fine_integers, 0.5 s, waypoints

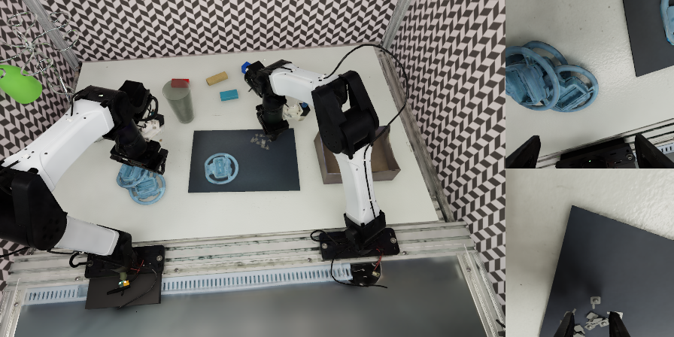R 351 -109 36, -1 0 -100, -96 -28 1, 28. L 214 231 128, -4 0 -100, -39 -92 2, 83. Camera -182 -31 836, 46 -1 -89, -7 -100 -2
35081,-10939,3635,25141,-18767,-87,2755,21438,23138,12826,30638,-6299,-645,8289

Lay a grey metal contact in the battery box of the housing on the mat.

34595,-10880,1529,24699,-19030,-138,2856,19992,28901,14856,31386,-131,-61,8320
